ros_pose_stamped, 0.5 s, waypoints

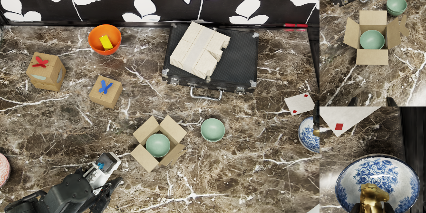R 308 -438 93, 1 0 -100, -26 -97 0, 23. L 155 128 158, 55 -52 -65, -69 -72 0, 30. Camera -1 -3 939, 40 2 -92, 1 -100 -2
right_pose: {position: {x: 0.3080, y: -0.4381, z: 0.0926}, orientation: {x: 0.991, y: -0.132, z: 0.005, w: 0.000}}
right_gripper: {position: 0.0230}
left_pose: {position: {x: 0.1549, y: 0.1280, z: 0.1581}, orientation: {x: 0.843, y: -0.338, z: 0.389, w: 0.154}}
left_gripper: {position: 0.0300}

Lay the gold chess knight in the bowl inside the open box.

right_pose: {position: {x: 0.2809, y: -0.2330, z: 0.1294}, orientation: {x: 0.993, y: 0.108, z: 0.035, w: -0.018}}
right_gripper: {position: 0.0179}
left_pose: {position: {x: 0.1549, y: 0.1281, z: 0.1579}, orientation: {x: 0.843, y: -0.338, z: 0.389, w: 0.154}}
left_gripper: {position: 0.0304}
